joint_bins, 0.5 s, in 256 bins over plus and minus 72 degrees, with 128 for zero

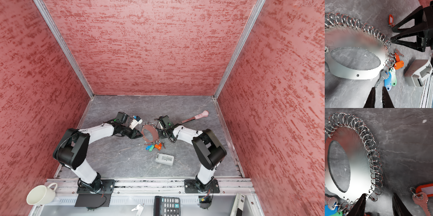R joints 35 99 56 -18 -2 17, 325 -75 46, 39 28 -88, 35 -93 -15, 38. L joints -21 97 52 -17 42 4, 296 71 75, 8 -74 -66, -61 -56 56, 9. Camera -125 -58 894, 63 -2 -78, -1 -100 2

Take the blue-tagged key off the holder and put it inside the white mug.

128 128 128 128 128 128 104 123 137 132 129 133 129 23
